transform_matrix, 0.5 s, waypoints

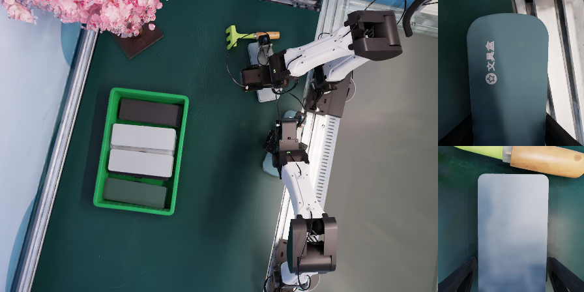R 191 -307 21, 16 -39 -91, -92 -40 0, 85. L 78 -92 15, -7 -33 -94, -98 21 0, 75. Camera 250 88 1191, 3 -10 -99, -98 -22 0
right matrix: 0.361 -0.918 0.163 0.191 -0.833 -0.396 -0.387 -0.307 0.420 0.004 -0.907 0.021; gripper: 0.085
left matrix: -0.197 -0.978 -0.074 0.078 -0.921 0.210 -0.328 -0.092 0.336 0.003 -0.942 0.015; gripper: 0.075

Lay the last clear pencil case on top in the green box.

right matrix: 0.351 -0.922 0.166 0.190 -0.837 -0.388 -0.386 -0.306 0.420 -0.003 -0.907 0.020; gripper: 0.057
left matrix: -0.004 -1.000 -0.005 0.104 -0.944 0.005 -0.329 -0.075 0.329 0.003 -0.944 0.074; gripper: 0.064
